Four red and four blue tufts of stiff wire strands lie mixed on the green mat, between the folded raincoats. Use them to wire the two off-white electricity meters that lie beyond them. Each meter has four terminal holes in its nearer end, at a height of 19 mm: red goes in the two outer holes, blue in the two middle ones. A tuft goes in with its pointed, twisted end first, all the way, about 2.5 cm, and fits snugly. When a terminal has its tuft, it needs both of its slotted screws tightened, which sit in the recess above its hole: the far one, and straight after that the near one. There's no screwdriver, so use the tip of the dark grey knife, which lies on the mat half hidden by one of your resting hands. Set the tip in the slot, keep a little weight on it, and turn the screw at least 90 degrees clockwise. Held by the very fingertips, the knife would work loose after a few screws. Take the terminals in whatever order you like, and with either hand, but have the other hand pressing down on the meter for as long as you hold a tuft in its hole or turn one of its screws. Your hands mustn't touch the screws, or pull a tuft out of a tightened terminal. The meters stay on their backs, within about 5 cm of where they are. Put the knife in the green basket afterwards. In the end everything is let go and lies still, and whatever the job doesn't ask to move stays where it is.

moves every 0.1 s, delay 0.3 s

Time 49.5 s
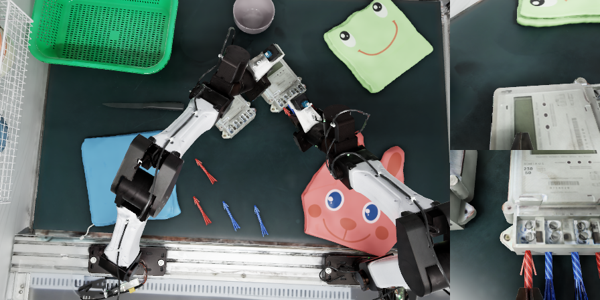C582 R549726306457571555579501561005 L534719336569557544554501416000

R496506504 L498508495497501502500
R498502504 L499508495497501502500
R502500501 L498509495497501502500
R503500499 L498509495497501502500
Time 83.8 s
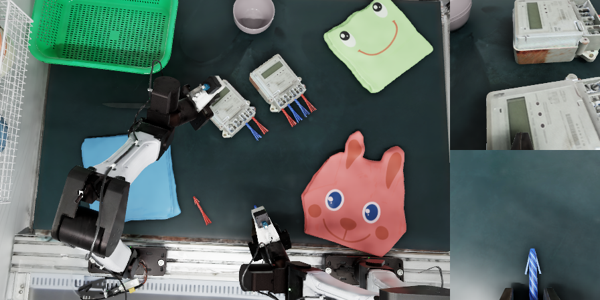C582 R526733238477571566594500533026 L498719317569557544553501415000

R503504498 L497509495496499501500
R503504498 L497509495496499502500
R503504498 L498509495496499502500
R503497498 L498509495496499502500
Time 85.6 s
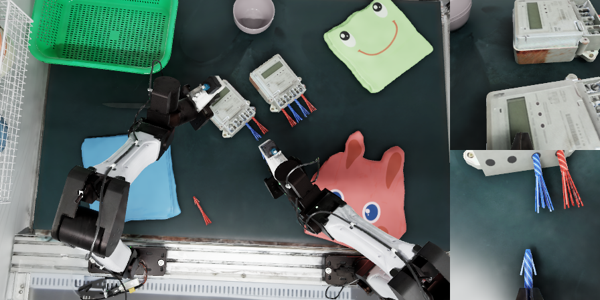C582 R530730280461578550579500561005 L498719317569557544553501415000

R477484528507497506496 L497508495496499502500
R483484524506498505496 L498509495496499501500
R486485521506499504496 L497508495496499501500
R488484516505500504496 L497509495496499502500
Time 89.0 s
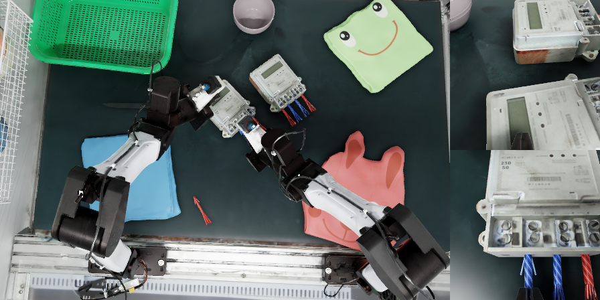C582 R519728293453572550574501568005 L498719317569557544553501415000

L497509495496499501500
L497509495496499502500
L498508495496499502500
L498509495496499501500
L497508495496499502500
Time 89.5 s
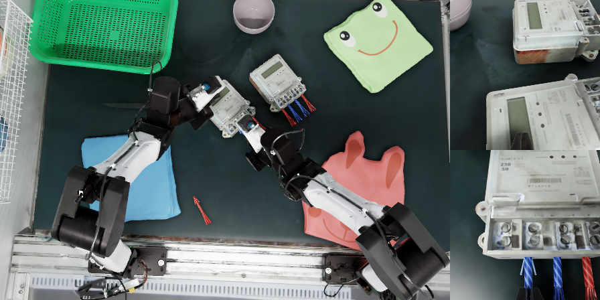C582 R518728293453572550574501568005 L498719317569557544553501415000

L497509495496499502500
L497508495496499501500
L497508495496499501500
R499500502 L497509495496499502500
R497500504 L498509495496499502500
R494500508 L498509495496499501500
R491500511 L497509495496499501500
R491500510 L497508495496499502500
R493500508 L497509495496499502500
R497500503 L498509495496499501500
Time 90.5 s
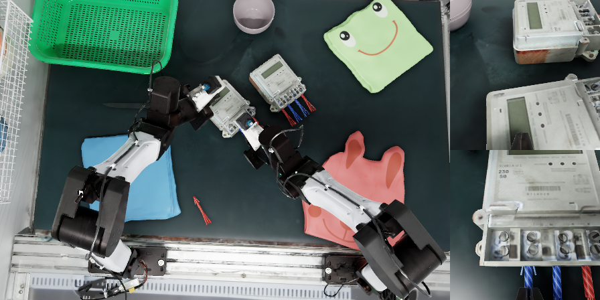C582 R516728296453572551574501567005 L498719317569557544553501415000

R498500501 L497509495496499501500
R498500501 L497509495496499502500
R498500501 L497509495496499502500
R498500502 L498508495496499501500
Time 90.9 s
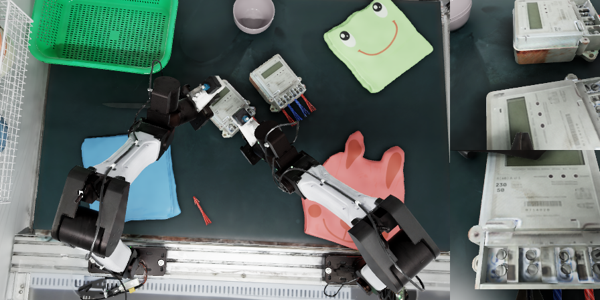C582 R515728297453572551574501567005 L498719317569557544553501415000

R498500501 L497509495496499502500
R498500501501500500514 L497508495496499502500
R498499501501500501511 L497509495496499501500
R499498502501500501508 L497509495496499501500
R501500499 L498508495496499502500
L498509495496499502500
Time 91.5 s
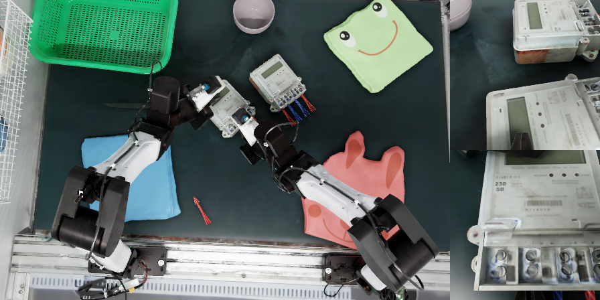C582 R515728298453572551574501567017 L498719317569557544553501415000

L498509495496499501500
R501497499 L497508495496499501500
R502493498 L497509495496499502500
R500486493500501500511 L497509495496499502500
R498479487500501500511 L498508495496499501500
R490478471500503500506 L497509495496499501500
R483482455499505499500 L497509495496499502500
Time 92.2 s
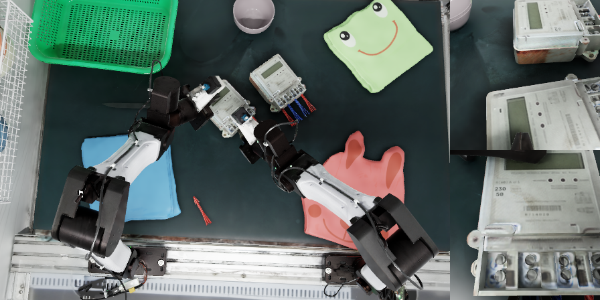C582 R515728298453572551574501567020 L498719317569557544553501415000

R478494440497507498500 L498508495496499502500
R481506433496510497500 L498508495496499501500
R485510435496513496500 L497509495496499501500
R487508437497514496500 L497509495496499502500
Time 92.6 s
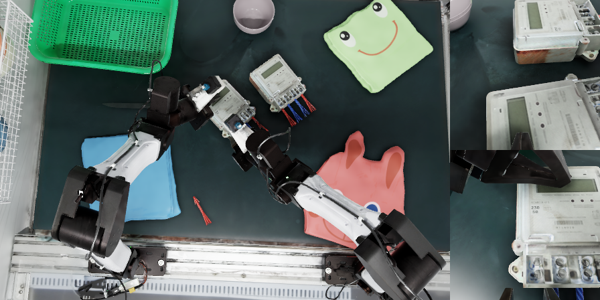C582 R504721285451569553574501568026 L498719317569557544553501415000

R488504441498516497500 L498509495496499501500
R488502443499517497500 L498508495496499501500
R487501448499517497500 L497509495496499501500
R487503452500516497500 L497509495496499502500
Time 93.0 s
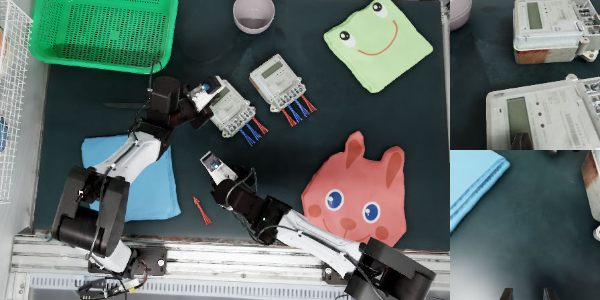C582 R494723262455572553577502564026 L498719317569557544553501415000

R498508465500515495500 L498509495496499502500
R507511477500513493500 L498509495496499501500
R515509492501511493500 L497508495496499501500
R516506500502508494500 L497508495496499501500
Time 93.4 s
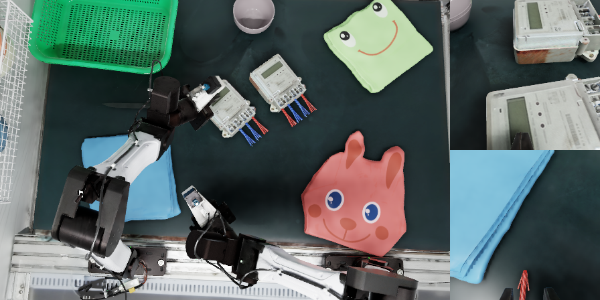C582 R484722245457571555582505557026 L498719317569557544553501415000

R516506504502506494500 L498508495496499502500
R514505502502504494500 L498509495496499502500
R513505502502503494500 L497509495496499502500
R512505501502503494500 L497509495496499501500
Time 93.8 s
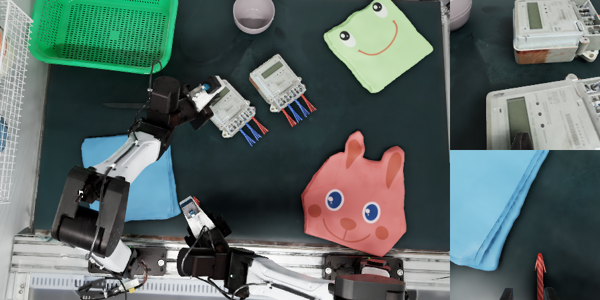C582 R484723244461572558585504552026 L498719317569557544553501415000

R510504501501502495500 L497509495496499501500
R507504500501501496500 L497509495496499502500
R503502499 L498508495496499502500
L498509495496499501500
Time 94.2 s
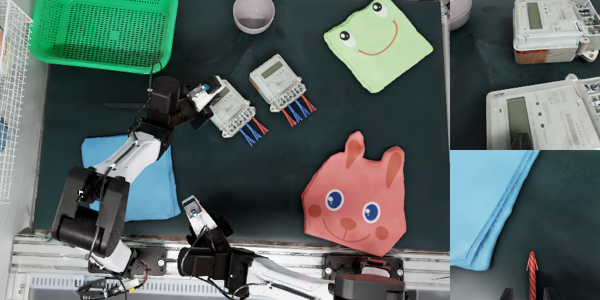C582 R487723244465572559586501550026 L498719317569557544553501415000

L497509495496499501500
L497508495496499501500
R498499500 L498509495496499502500
L498508495496499502500
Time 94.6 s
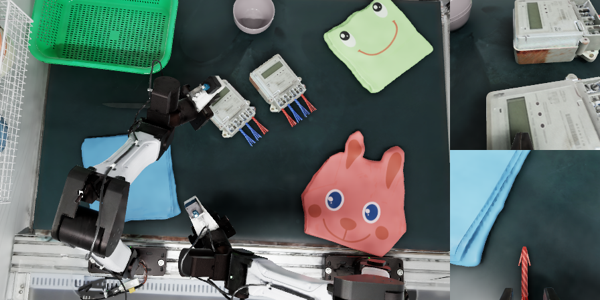C582 R488724244467573560587498550026 L498719317569557544553501415000

L498509495496499501500
L497509495496499501500
R498506502 L497509495496499502500
R497512503 L498509495496499502500
R496520503 L498509495496499501500
R496526504500499501500 L497509495496499501500
R497523504 L497509495496499502500
R500519503 L498508495496499502500
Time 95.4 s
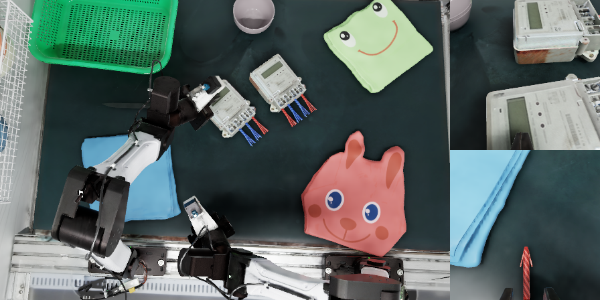C582 R487728244467573560587498550026 L498719317569557544553501415000

R502512502 L498509495496499501500
R503507502 L497509495496499501500
R504505502 L497509495496499502500
R505506501 L498509495496499502500
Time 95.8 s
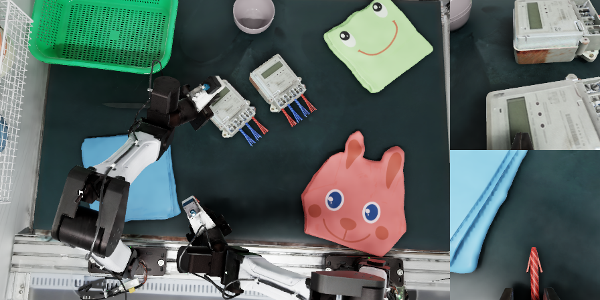C582 R485732244466572560587500550026 L498719317569557544553501415000

R506507501 L498509495496499501500
R506506501 L497508495496499501500
R504504501499499498474 L497509495496499501500
R504504501499499498474 L498509495496499502500
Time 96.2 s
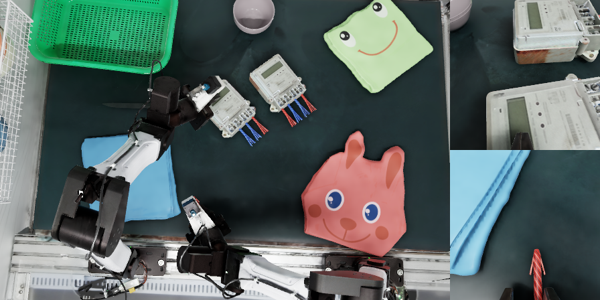C582 R485733244465572560586500550026 L498719317569557544553501415000

R504504500499499498491 L498509495496499502500
R505504499 L498509495496499501500
R505504499 L497509495496499501500
R505504499 L497509495496499502500
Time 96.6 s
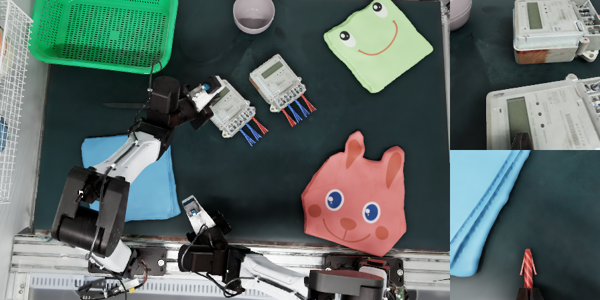C582 R485733245464571560586500551005 L498719317569557544553501415000

R505497499 L498509495496499502500
R505491499 L498509495496499501500
R508478504 L497508495496499501500
R512467508500499499496 L497508495496499502500
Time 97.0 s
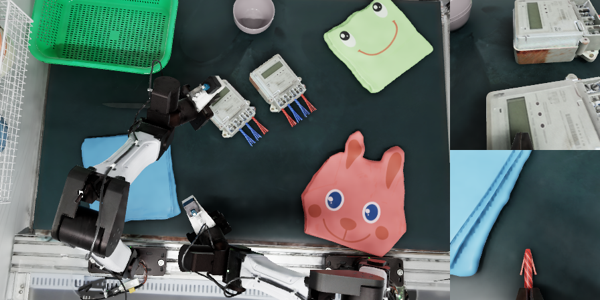C582 R485733245463571560586501551005 L498719317569557544553501415000

R524466521500496500496 L498509495496499502500
R529467532502493504496 L498509495496499502500
R535473541503491505496 L497509495496499501500
R532476545503489507496 L497508495496499501500
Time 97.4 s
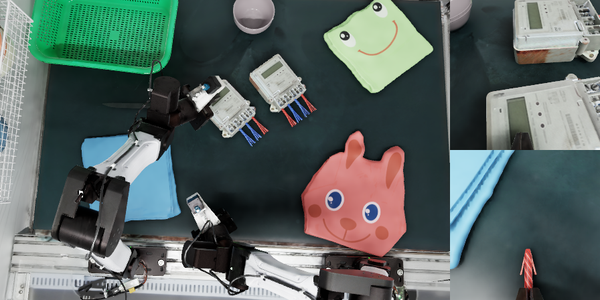C582 R495730249469576557585496552005 L498719317569557544553501415000

R526475545504486509496 L497508495496499502500
R523472546505484511496 L498508495496499502500
R517472545507483512496 L498508495496499501500
R513473544508483511496 L497508495496499501500
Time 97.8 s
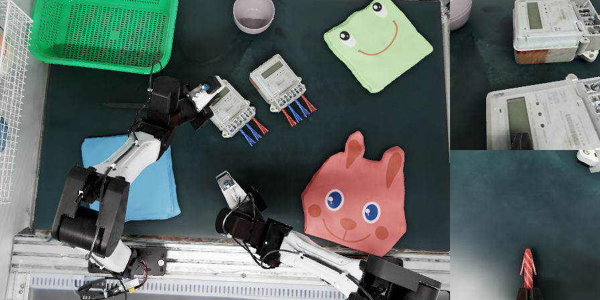C582 R513730261470579554584495554005 L498719317569557544553501415000

R496479538508484511496 L497509495496499502500
R482484533508486510496 L498509495496499502500
R470487529508489509496 L498509495496499501500
R466490527508491508496 L497509495496499501500
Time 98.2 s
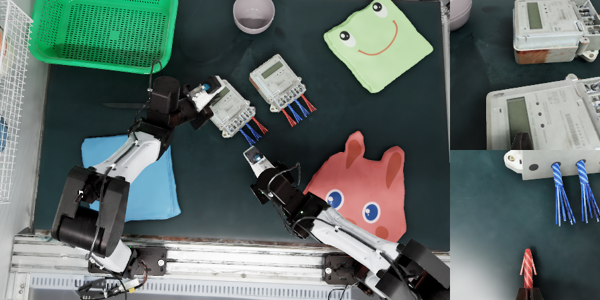C582 R527730276463578550579499561005 L498719317569557544553501415000

R467483529508494508496 L497509495496499502500
R473483528507496507496 L497508495496499502500
R478483523506498506496 L498509495496499501500
R480483520506498506496 L497509495496499501500
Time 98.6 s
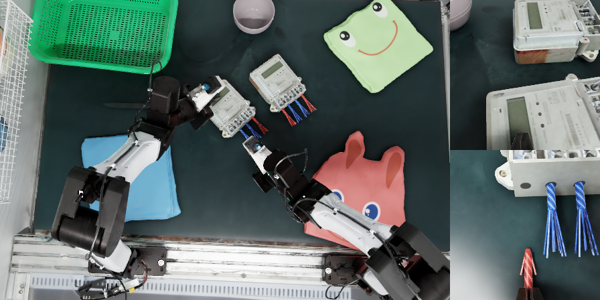C582 R523732281457577548575500566005 L498719317569557544553501415000

R482483515506499505496 L497509495496499502500
R484483514506499505496 L498509495496499502500
R485483512506499505496 L498509495496499501500
R485483512506499505496 L497509495496499501500
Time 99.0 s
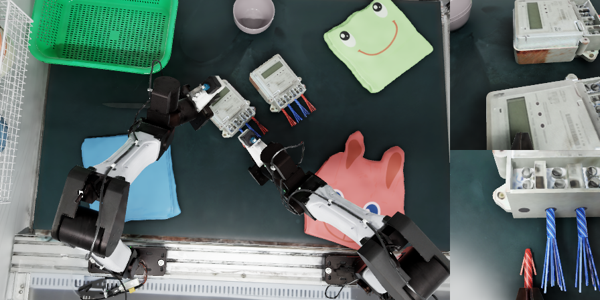C582 R521732284456576547574501567005 L498719317569557544553501415000

R485483512506499505496 L497508495496499502500
R485483512506499505496 L498508495496499502500
R486484511505499505496 L498508495496499501500
R489486509505499504496 L497509495496499501500
R493491505503500503496 L497509495496499502500
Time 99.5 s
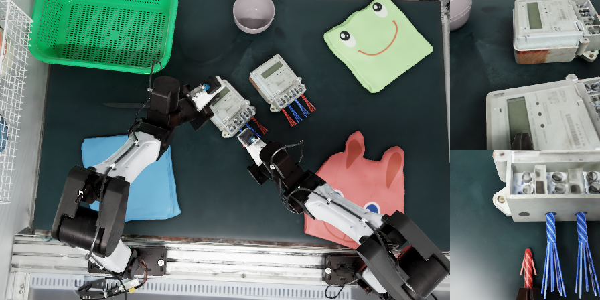C582 R519731285455575549574500567005 L498719317569557544553501415000

R496497501 L498508495496499502500
R499499500 L498508495496499501500
L497508495496499501500
L497509495496499502500
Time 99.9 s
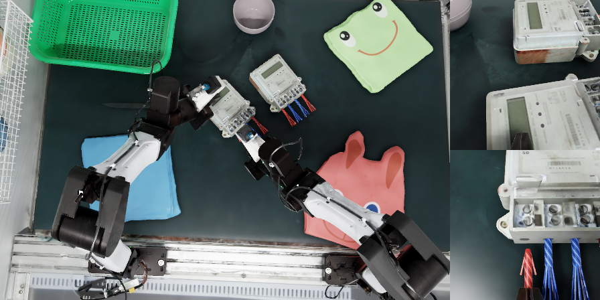C582 R518728288453572551574500568005 L498719317569557544553501415000

L498509495496499502500
R499501499 L498509495496499501500
L497508495496499501500
R498501499 L497508495496499501500
R497501500 L498509495496499502500
R496501501 L498509495496499502500
R496501503 L498508495496499501500
R495500504 L497509495496499501500
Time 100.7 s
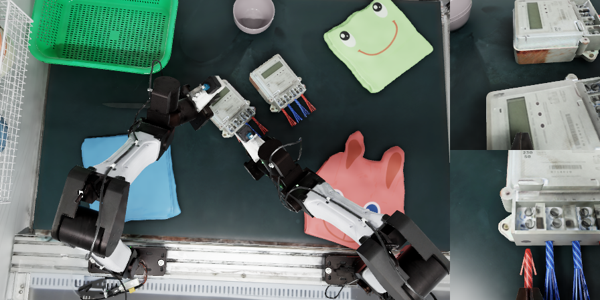C582 R517728287453572551573500568005 L498719317569557544553501415000

R495500506 L497509495496499502500
R495500505 L498508495496499502500
R497501504 L498509495496499501500
R498501502 L497509495496499501500
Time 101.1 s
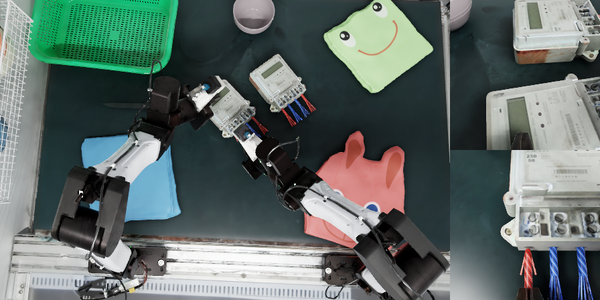C582 R515728289452571551573500568005 L498719317569557544553501415000

L497508495496499502500
L498508495496499502500
L498508495496499501500
L497508495496499501500
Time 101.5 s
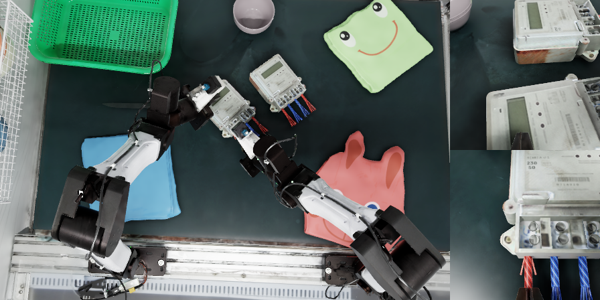C582 R514728290452571551573500568005 L498719317569557544553501415000

L497509495496499502500
L497509495496499502500
L498508495496499501500
L497508495496499501500
L497509495496499502500
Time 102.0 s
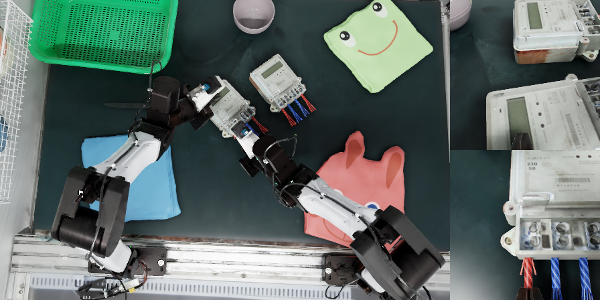C582 R514728290452572551574501568005 L498719317569557544553501415000

L498509495496499502500
L498509495496499502500
L497509495496499501500
R499500502 L497508495496499501500
R497500505 L497509495496499502500
R494500508 L498508495496499502500
R491500511 L498509495496499501500
R492500510 L497509495496499501500
R493500508 L497509495496499502500
R496499505 L497509495496499502500
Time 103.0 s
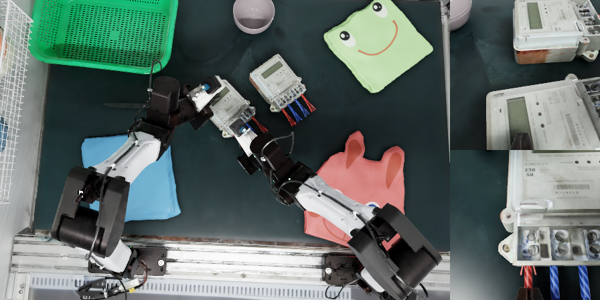C582 R513729292453572551574500567005 L498719317569557544553501415000

R498499503 L498509495496499501500
R498499502 L497509495496499501500
R498499502 L497508495496499502500
R498499502 L498509495496499502500
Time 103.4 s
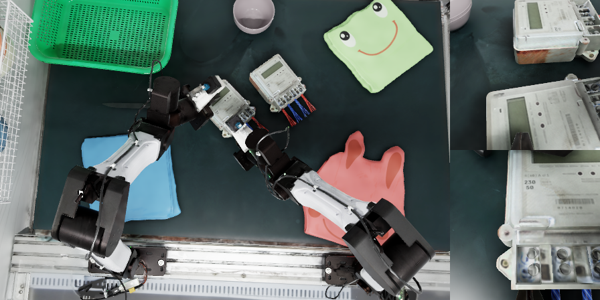C582 R511729293454572551574500567005 L498719317569557544553501415000

R498499502 L498508495496499501500
R499499502501499501514 L497509495496499501500
R499499502501499501511 L497509495496499502500
R499499502501499501508 L498508495496499502500
L498508495496499501500
L497509495496499501500
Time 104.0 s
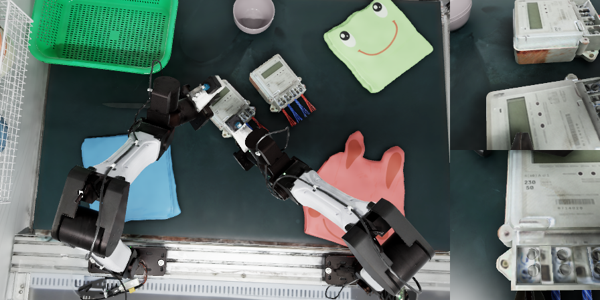C582 R511729294453572551574500567016 L498719317569557544553501415000

R500499499 L497509495496499502500
R501495498 L498509495496499502500
R501492498 L498508495496499501500
R504483494 L497503495496499501500
R507473490 L497497495496499502500
R513463483497502501500 L498483495496499502500
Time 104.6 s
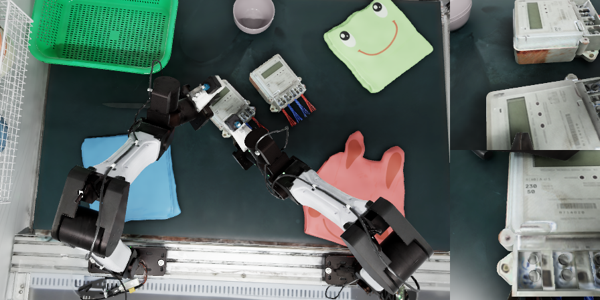C582 R510729294452572551573501568016 L498719317569557544553501415000

R519460477494504502500 L498470495496499501500
R525471475483510504530 L498465496
R528484474472516506530 L500460500
R528495479461523509516 L502460507506500498500
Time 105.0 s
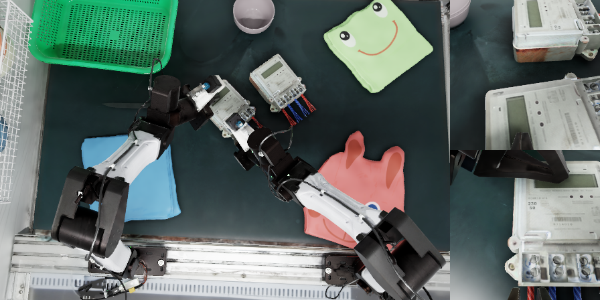C582 R511717292450569552573502568016 L498719316568561542554498416000

R527494485455528512500 L504460511509500496500
R525487486452532514500 L506460514511500495500
R524485482450533515500 L506459515512500495500
R524484477448534514500 L506460515513500495500
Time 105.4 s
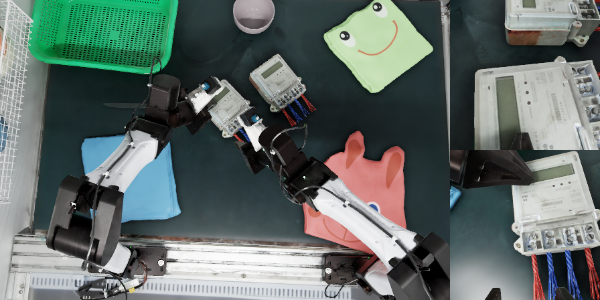C582 R517712289451577541582526551045 L496719312565567536554492416000

R524485472446535513500 L506460515513500495500
R524482469445535511500 L507461516513500495500
R523481468445536510500 L507462517513500494500
R523478466444536509500 L507467517512501495500
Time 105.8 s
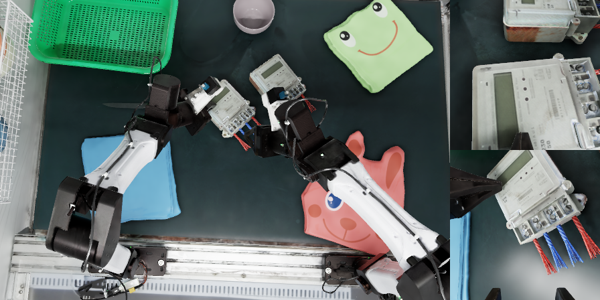C582 R523703289447581524584554506045 L496719311564568535555491417000

R523476465443536508500 L507476515510501496500
R522472464442536507500 L506484512508501496500
R521469463442536507500 L504492506505501497500
R519469463444534506500 L503495503503501498500
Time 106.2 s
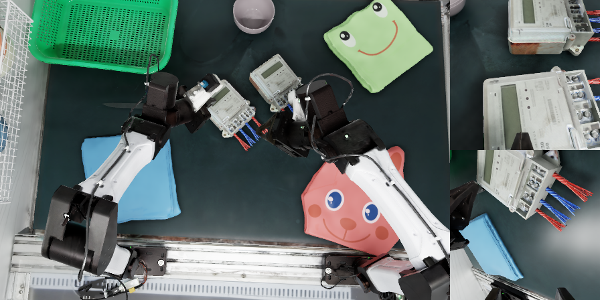C582 R528693286440580507569556453045 L496712314566564540555496416000

R518469463447531505500 L502498500
R513476467456524503500
R510483471463519502500 L500502499
R507493476473512500500 L500502498
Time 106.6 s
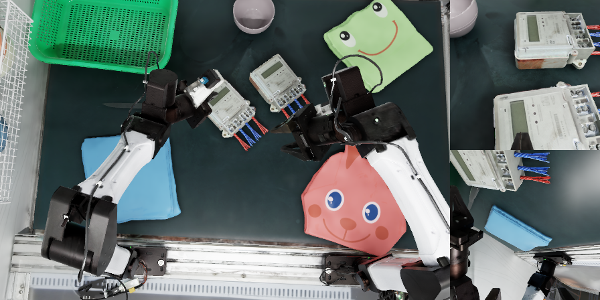C582 R534680281431573493539529412045 L497709316568560543554499416000

R505498481480507499500 L500503498
R504499485486504498500 L500503499
R504500487489503498500 L499503499
R504500488491502498500 L499502499
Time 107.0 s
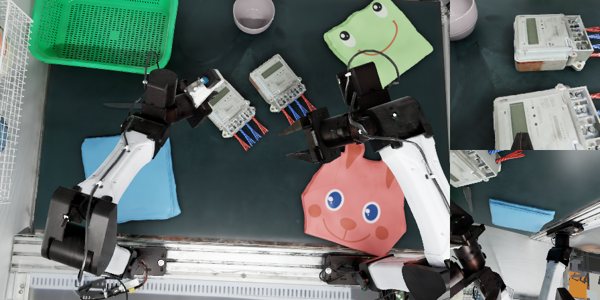C582 R535677278429569488528512405045 L498709316568560543554499416000

R504501488491502498500 L500502499
R504501489493501499500 L499503499
R503500492494501499500 L499502499
R502500495497500499500 L499502499
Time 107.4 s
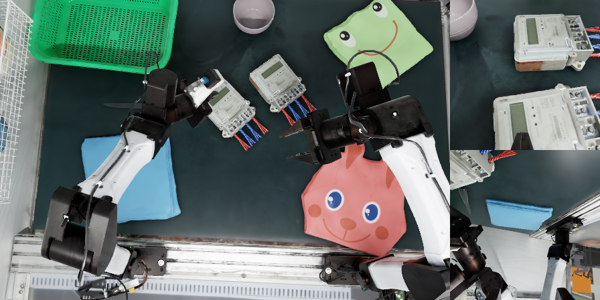C582 R535677277429569486527508404045 L498709316568560543554499416000

R501500497 L500502499
L499502499
L499502499
L500502499
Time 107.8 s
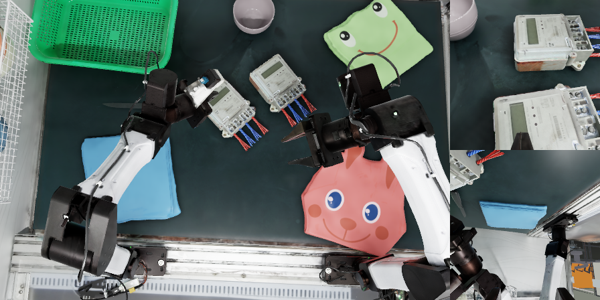C582 R536677274430569483526503404045 L498709316568560543554499416000

L500502499
L499502499
L494500499499501502540
L488499499498503503540
L474494499497508506525
L460487502497512508500
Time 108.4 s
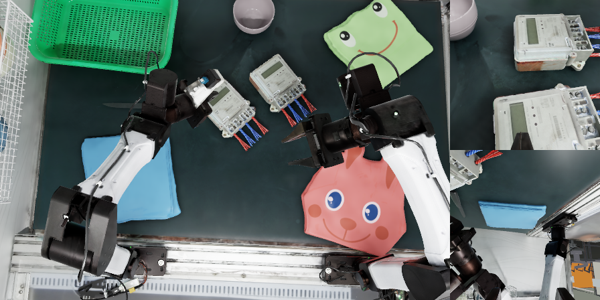C582 R536677274429569483526503404045 L497710316568560542554499416014

L446484502497517510500
L439490496494522513500
L437506487491525515500
L437522480488527516500
